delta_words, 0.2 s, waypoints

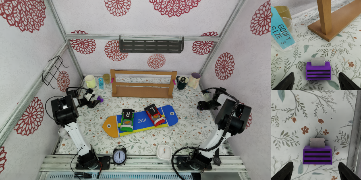R 544 830 519, -2 94 34, 100 1 5, 79. L -314 830 601, 64 45 63, 69 4 -73, 77. Camera 876, 1 77 64, 100 -1 0

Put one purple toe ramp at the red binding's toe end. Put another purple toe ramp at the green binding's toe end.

R right 4 down 29 away 11 cw 1 open 1 L right 17 down 31 away 13 tipnear 2 tipright 1 close 1
